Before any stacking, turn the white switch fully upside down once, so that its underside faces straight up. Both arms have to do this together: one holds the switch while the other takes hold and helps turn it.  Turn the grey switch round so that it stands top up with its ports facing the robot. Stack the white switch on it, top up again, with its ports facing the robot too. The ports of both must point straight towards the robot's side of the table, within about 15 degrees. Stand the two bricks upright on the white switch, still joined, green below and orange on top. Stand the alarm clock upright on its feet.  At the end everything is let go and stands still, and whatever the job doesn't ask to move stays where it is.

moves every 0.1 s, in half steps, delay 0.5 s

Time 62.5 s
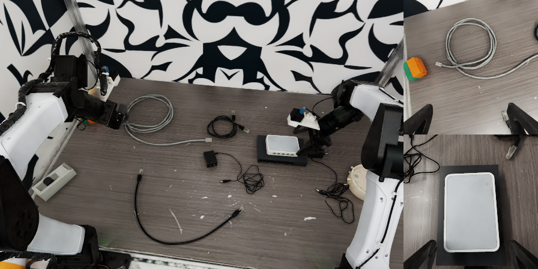C549 R578665386443582506511500599088 L432635387515580559592510463090

R574462461538510449485 L441548529468540538500
R574472463538510447489 L437550528466540538500
R576476466538510447484 L437552526466538538500
R577476468540510447490 L437554526466538538500
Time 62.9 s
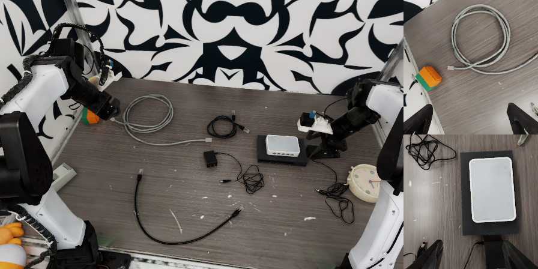C549 R584659374454589508513497599071 L424638397511587548581520445090

R579482470541510444485 L436558524464538539500
R579486470541510444489 L434558524462538539500
R562478494535506457494 L438558520464536537500
R545468521529502472500 L443556509466532532500
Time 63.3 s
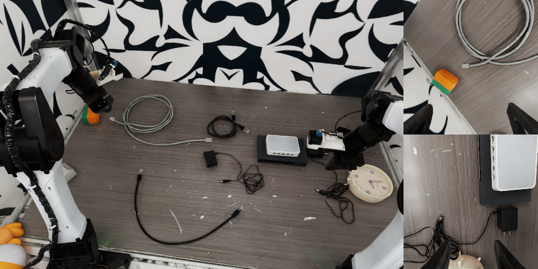C549 R593657362477595519514484598051 L415642407502593537565527429090

R529462539526498483500 L452550500467528526500
R518466532521498489500 L467538490472518518500
R513468527519498492500 L472536487476516515500
R511470523517498494500 L476536485475514513500
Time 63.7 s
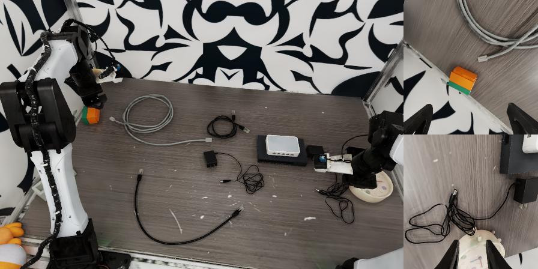C549 R601660349500596528514472595034 L406647418489595529547531417090

R508472519515498494500 L476536489477512511500
R504480514510498497500 L477538491479510511500
R501488508 L480540484477510509500
R500496504 L482538484479508507500
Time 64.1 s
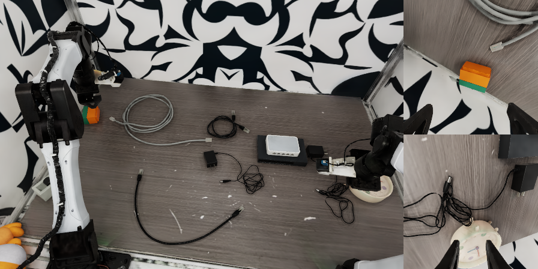C549 R605660351507594533512466593034 L399651423480595523532529410090

R500496504 L480534486481508506500
R500496504 L480536484479508507500
R499496504 L484534482481506506500
R499496504 L489532479482504504500
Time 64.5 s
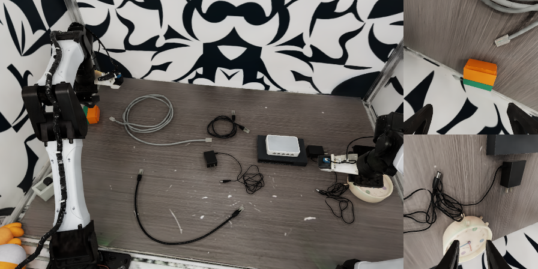C549 R606656353510592539511460591034 L397653425475595521526527407090

R499496504 L493532473482502500500
L495530474482502500500
L495530474484502500500
L495530476484502500500
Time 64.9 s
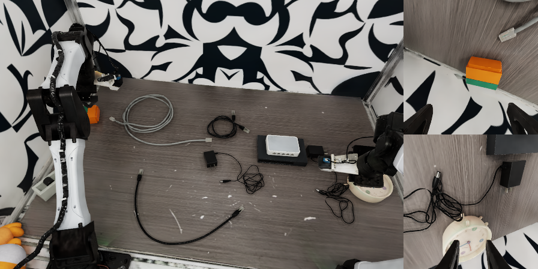C549 R606656353510592539510460591034 L395654427472594520522526406090

L496528480486500500500
L496518486490500499500
L499512492
hold
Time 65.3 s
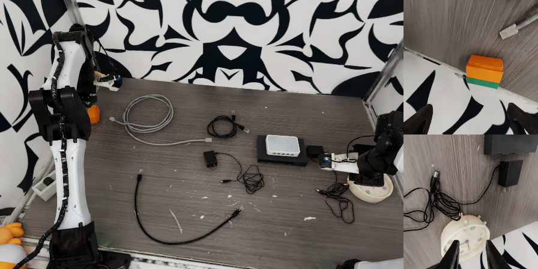C549 R606656353510591539510460591034 L394654427471594519520525405090

L500492502
L500492502
L500492504
L500496502
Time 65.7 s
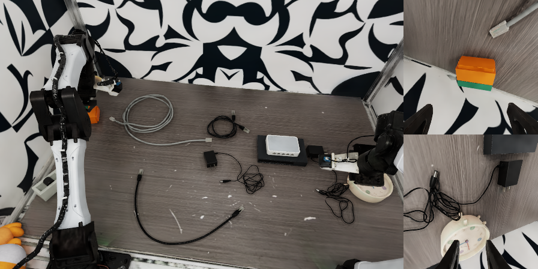C549 R606656353510591540510460591034 L394658424472595513520519404090

L500496502
hold
hold
hold
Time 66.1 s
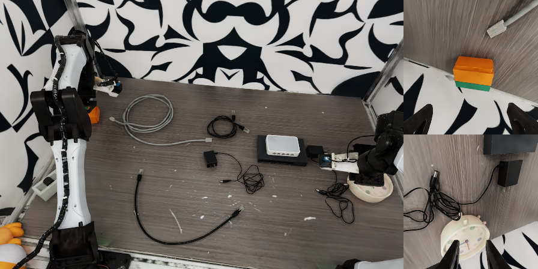C549 R606656353510591540510460591034 L394658424472595512520518404090

L496522502
L493544505
L491556505502498500500
L486536514508498501500
L487506522514498502500
L489494524516498502500
